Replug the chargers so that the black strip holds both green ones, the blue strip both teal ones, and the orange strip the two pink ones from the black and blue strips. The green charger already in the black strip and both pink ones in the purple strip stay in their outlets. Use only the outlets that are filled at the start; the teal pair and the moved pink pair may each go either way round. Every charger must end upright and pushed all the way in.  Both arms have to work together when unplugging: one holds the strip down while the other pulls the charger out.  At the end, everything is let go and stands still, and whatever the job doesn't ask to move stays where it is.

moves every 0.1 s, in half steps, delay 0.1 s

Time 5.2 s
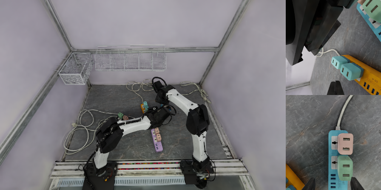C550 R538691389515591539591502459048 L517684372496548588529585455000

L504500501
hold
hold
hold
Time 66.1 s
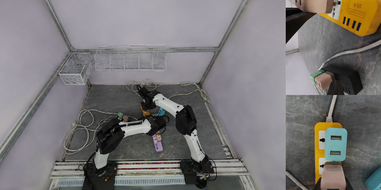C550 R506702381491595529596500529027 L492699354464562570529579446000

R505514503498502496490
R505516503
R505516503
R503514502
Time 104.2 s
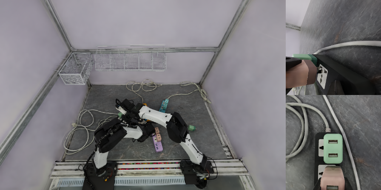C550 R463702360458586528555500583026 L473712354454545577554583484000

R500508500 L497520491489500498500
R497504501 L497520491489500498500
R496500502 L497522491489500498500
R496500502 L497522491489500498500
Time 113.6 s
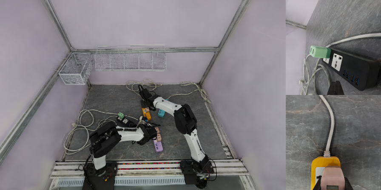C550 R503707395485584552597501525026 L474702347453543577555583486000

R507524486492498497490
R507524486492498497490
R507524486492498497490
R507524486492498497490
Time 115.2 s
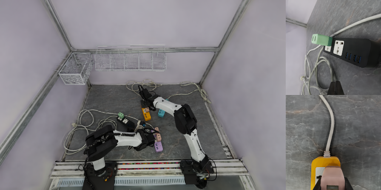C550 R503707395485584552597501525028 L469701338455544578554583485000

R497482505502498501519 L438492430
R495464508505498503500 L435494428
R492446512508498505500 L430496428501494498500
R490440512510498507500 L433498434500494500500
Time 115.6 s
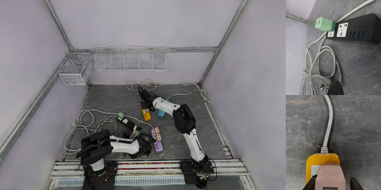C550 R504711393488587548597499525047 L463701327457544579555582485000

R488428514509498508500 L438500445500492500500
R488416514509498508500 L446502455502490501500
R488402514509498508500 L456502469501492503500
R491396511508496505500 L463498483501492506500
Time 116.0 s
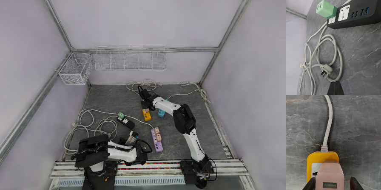C550 R504708393488587547597499525047 L458702320458545579557581485000

R502382504501490498500 L469494492501492506500
R512368496494482491500 L473494494500494507500
R511390495494484494500 L473494494499496509500
R534420477485480486500 L474494495499498509500
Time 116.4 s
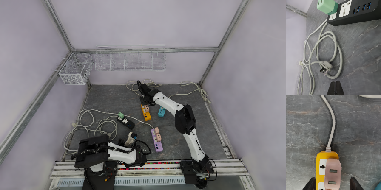C550 R502691395486587547595498531047 L457702319456545578558580486000

R562454460473476475500 L478494497499498509500
R555464467477480477500 L485494497
R562460464480480480505 L493496500
R571464454480478480505
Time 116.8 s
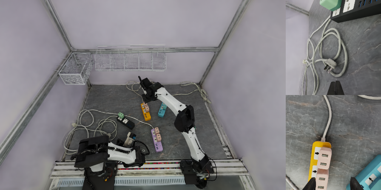C550 R510687391492593536591492540049 L454701318454544577555582486000

R571466451482476481500
R578458451484476485500
R585452448485478486500
R588440446489476488500
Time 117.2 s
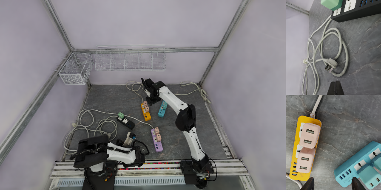C550 R521691384502598521585487550052 L454701318454544577555582486000

R564434461496482495500
R562442460496482495500
R566454457494480494500
R580466447491480489500
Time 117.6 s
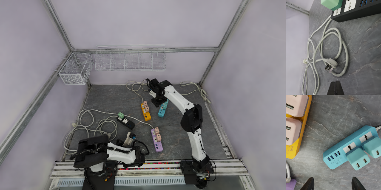C550 R531689378506599515580486558052 L454701318454544577555582486000

R564460461496484492500
R565460464497484493500
R569464461497482493500
R581472453495480489500
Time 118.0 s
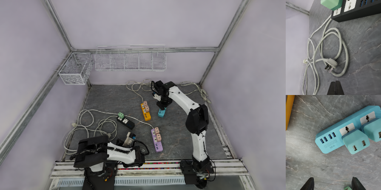C550 R541691371511599507575487565052 L454701318454544577555582486000

R566466469500484493500
R565468474501484491500
R567474470499482490500
R581484457494480487500
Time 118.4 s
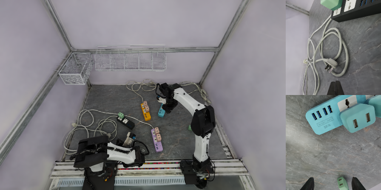C550 R551692366516599502569488571052 L454701318454544577555582486000

R569478469499484490500
R566478472499484490500
R567482470498480489500
R579490461494480487500
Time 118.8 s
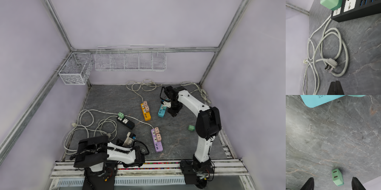C550 R561695360521598497563488577052 L454701318454544577555582486000

R566486469496484488500
R565486471497482486500
R567490470495478485500
R580498459490476482500
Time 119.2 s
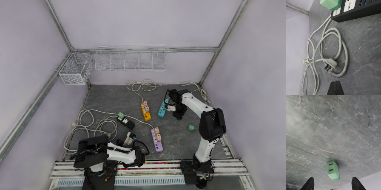C550 R571698355528596492557490582052 L454701318454544577555582486000

R564488472494482487500
R559490476495480485500
R555492479494478484500
R556496472492478483500
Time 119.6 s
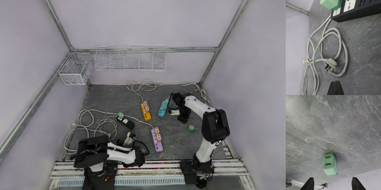C550 R580702350535593488549492587052 L454701318454544577555582486000

R552492479494482484500
R544490484494482484500
R537486488494482484500
R534486489493482486500
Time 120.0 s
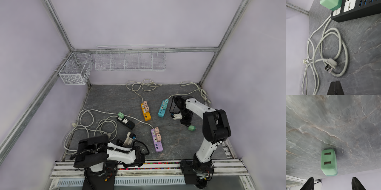C550 R586705347542589486541495591052 L454701318454544577555582486000

R531486489493484486500
R529488488493486486500
R528490487492488487500
R526492486490488486500
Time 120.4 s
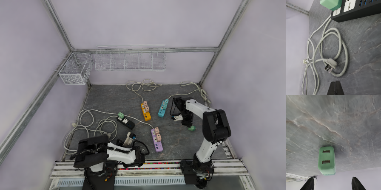C550 R588706346547587486535495593052 L454701318454544577555582486000

R525496488488488485500
R522494488490490486500
R517492489492492490500
R514486490494494491500
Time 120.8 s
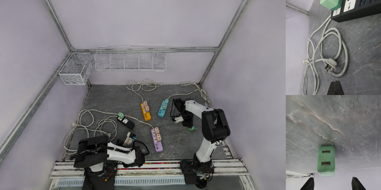C550 R590707346551585486532497595052 L454701318454544577555582486000

R513484492496496492500
R513484492494496494500
R511486491494496494500
R509486489496496495500
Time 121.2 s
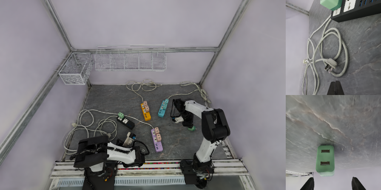C550 R590707346552584486531497595052 L454701318454544577555582486000

R505488492
R504490493
R503492495
R501494498
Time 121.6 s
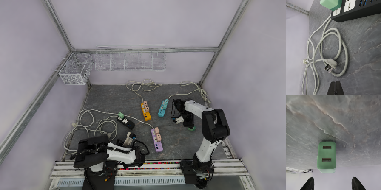C550 R591706345554583485529499596052 L454701318454544577555582486000

R500494500
R498496499
hold
hold
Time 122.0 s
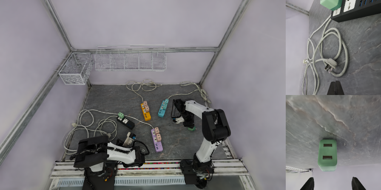C550 R591705344554583485529498596052 L454701318454544577555582486000

hold
hold
R506510494499502502500
R512520486497504501500
R510530488
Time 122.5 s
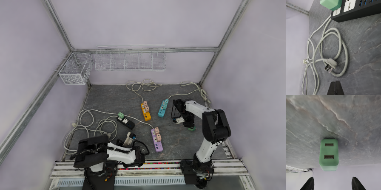C550 R592706343554582484530500596052 L454701318454544577555582486000

R508532498
R503530507
R501528510
R502526508
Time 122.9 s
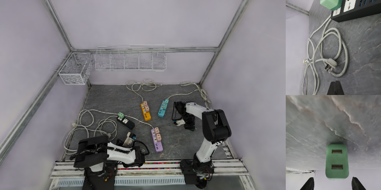C550 R593710341554582483530500595052 L454701318454544577555582486000

R502526508
R502528508
R500530507
R500528507
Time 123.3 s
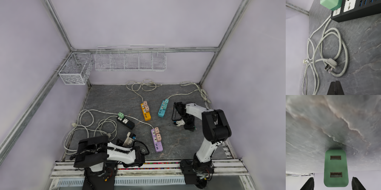C550 R593712342554583484530498595052 L454701318454544577555582486000

R499524504
R499520504
R499518504
R501516503
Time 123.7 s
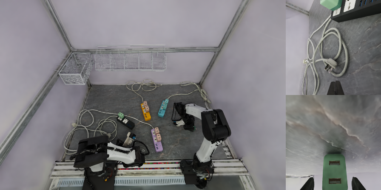C550 R593713342554583485530498595052 L454701318454544577555582486000

R501516503
R501514503
R501508503
hold
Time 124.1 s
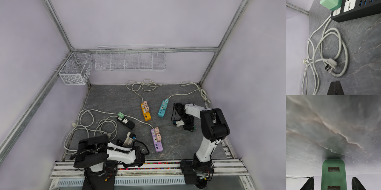C550 R593715342554583484531499595052 L454701318454544577555582486000

hold
hold
R498500499499500502460
R498500499499500502460
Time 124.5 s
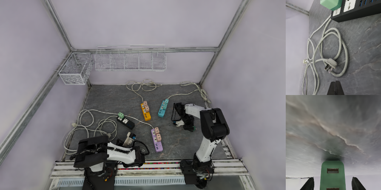C550 R593715342554583484530499595033 L454701318454544577555582486000

R498500499499500502468
R498500499500500500475
R498500499500500500475
R498500499500500500475
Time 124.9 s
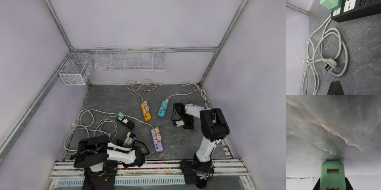C550 R593715342554583484530499595026 L454701318454544577555582486000

R498494499
R500488500
R498472499
R498456499
R499438502
R499424504
R498436503
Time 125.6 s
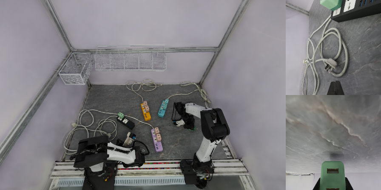C550 R593710342554582482530500595026 L454701318454544577555582486000

R500454500
R501472496
R499478497
R499480502
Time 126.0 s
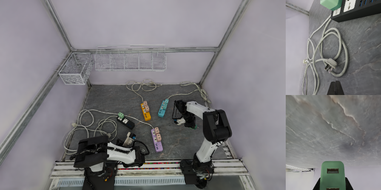C550 R593707342554582482530501595026 L454701318454544577555582486000

R498480503
R499482504
R499486504
R501494503
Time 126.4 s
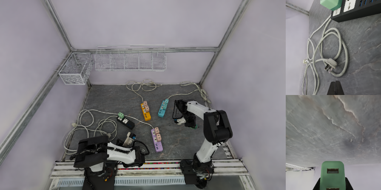C550 R593704342554583483530499595026 L454701318454544577555582486000

hold
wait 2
R496498502503502507490 L500498500
R492496502506502513490 L500494500
R471490505511504527490 L500498500
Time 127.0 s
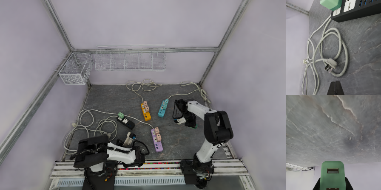C550 R593704342552584484531499595026 L454701318454544577555582486000

R453484510518506538490 L500500500
R429484513521506545490
R410488517521504545490
R414494518517504540490
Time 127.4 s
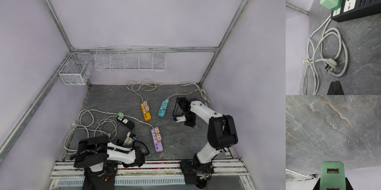C550 R586700343537592490534497594026 L454701318454544577555582486000

R406498519516504537490
R403496520517508535490
R395492524519508536490
R416492522516508530490
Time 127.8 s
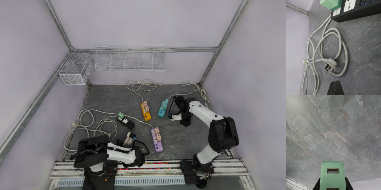C550 R573700343522597495534497594026 L454701318454544577555582486000

R417492524517510528490
R411492526516510527490
R396490527518508531490
R411492526516508527490
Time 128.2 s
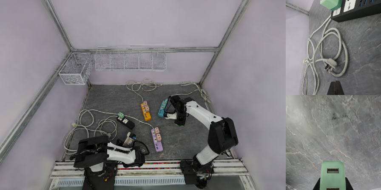C550 R561698345513599500536495593026 L454701318454544577555582486000

R413496527513510528490
R409496526513510528490
R395496529515508532490
R409500526511508527490
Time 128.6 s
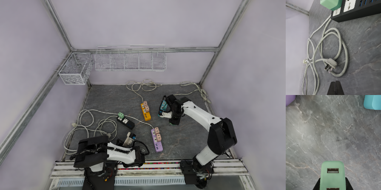C550 R550696346503600505538494592026 L454701318454544577555582486000

R409504529511508527490
R403504532511510527490
R388502532513508530490
R404500530513508528490
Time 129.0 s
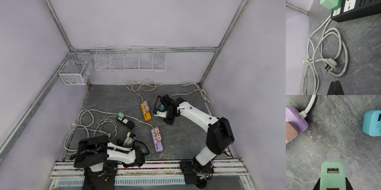C550 R538696347494599509540494592026 L454701318454544577555582486000

R404500533512508529490
R399498534512508529490
R383498536514508533490
R398498531512506529490
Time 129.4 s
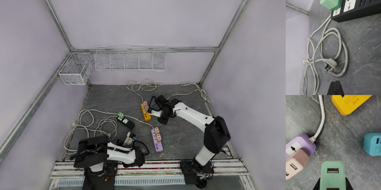C550 R527695349486598513542494590026 L454701318454544577555582486000

R397496533513506530490
R394492538515508532490
R379492538517506535490
R394492533514504533490
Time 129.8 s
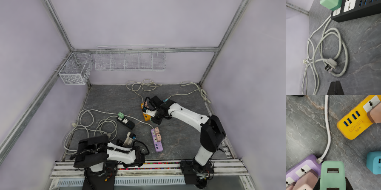C550 R515695350478596517544494590026 L454701318454544577555582486000

R393492535514506533490
R389488537515506536490
R374488539517506540490
R390488533516504537490
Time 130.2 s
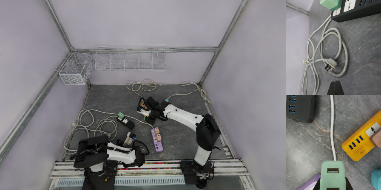C550 R504696352470593522546494589026 L454701318454544577555582486000

R389486535517506540490
R383482536520506542490
R369482539522506546490
R391482534519504541490
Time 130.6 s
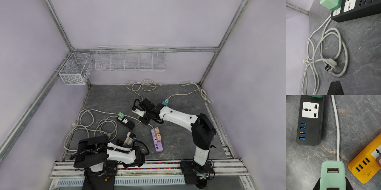C550 R492697353460588527548495588026 L454701318454544577555582486000

R391478538521506545490
R394470541523508549490
R394474538525508550490
R401484531525506553490
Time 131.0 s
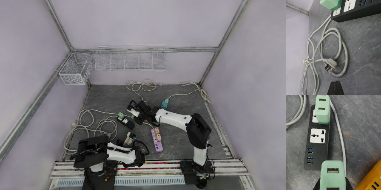C550 R480696355449579533551497586026 L454701318454544577555582486000

R414492525525506553490
R431492524521506548490
R443490525519506541490
R450484522519504536490
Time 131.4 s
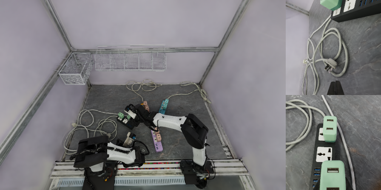C550 R474699356439570538553499585026 L454701318454544577555582486000

R456486519517502533490
R461496512515502529490
R466494511511502524490
R467496510510500521490
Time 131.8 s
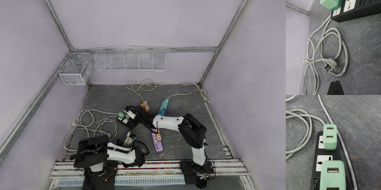C550 R472700357436564541554500584026 L454701318454544577555582486000

R470496509511500519490
R471498507510500518490
R474498507508500517490
R475494505508500517490
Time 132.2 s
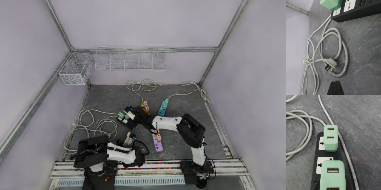C550 R471701357435563542554500584026 L454701318454544577555582486000

R476488508508500517490
R477488506509500515490
R477488506509500515490
R477488506509500515490
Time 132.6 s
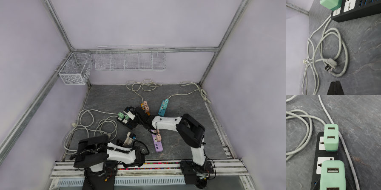C550 R470702357435563542554500584026 L454701318454544577555582486000

R478488507509500515490
R482484510507500514490
R483476511508500513490
R486474510507500512490
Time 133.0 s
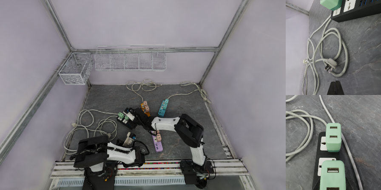C550 R469703357433561543554500584026 L454701318454544577555582486000

R490478508506500509490
R494486506504500505490
R496492502
hold
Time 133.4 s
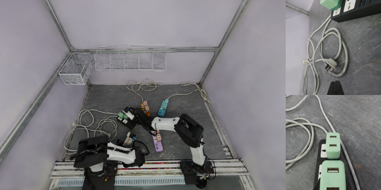C550 R468700358431557544554500584026 L454701318454544577555582486000

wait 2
R496502502
R491506506
R490508508
R486508510499500497490
